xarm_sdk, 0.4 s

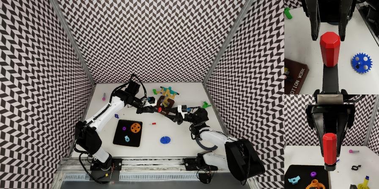R 241 -87 250, 20 98 8, 97 -21 13, 33. L 258 5 257, -11 -82 -56, -97 21 -12, 22. Camera -120 56 881, 63 1 -78, 0 -100 -2
right.set_servo_cartesian([241.4, -87.1, 249.8, 57.5, -81.2, -159.2])
right.set_gripper_position(310)
left.set_servo_cartesian([257.7, 5.4, 256.9, -168.3, -55.3, -111.8])
left.set_gripper_position(201)

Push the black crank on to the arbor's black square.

right.set_servo_cartesian([245.9, -66.3, 251.6, 55.6, -81.3, -158.5])
right.set_gripper_position(306)
left.set_gripper_position(0)
